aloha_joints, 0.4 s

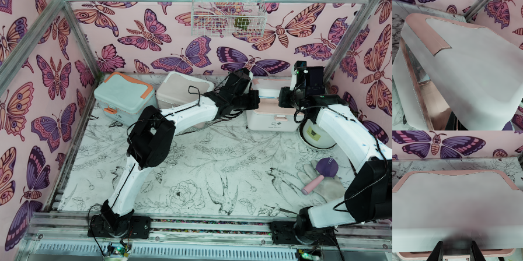R joints 8 83 68 -25 9 7, 422 -268 223, 76 -4 -64, -5 -100 1, 30. L joints -46 128 107 -8 9 -39, 436 -170 175, 49 -71 -50, -39 -69 61, 0. Camera -161 37 842, 56 3 -83, 4 -100 -1
[-0.795, 2.241, 1.860, -0.143, 0.155, -0.688, 0.00, 0.142, 1.451, 1.183, -0.441, 0.161, 0.120, 0.30]

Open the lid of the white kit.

[-0.791, 2.269, 1.880, -0.149, 0.151, -0.691, 0.00, 0.140, 1.445, 1.182, -0.443, 0.160, 0.120, 0.43]
